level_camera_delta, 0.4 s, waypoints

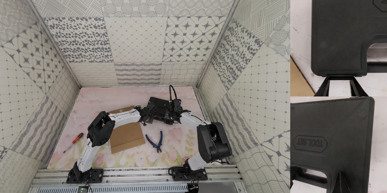R 183 796 481, -8 85 53, 96 21 -19, 0. L 20 826 472, 14 88 45, 95 1 -32, 34. Camera 874, 0 77 64, 100 0 0

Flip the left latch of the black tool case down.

R502510491495500499500 L500488496539499487494
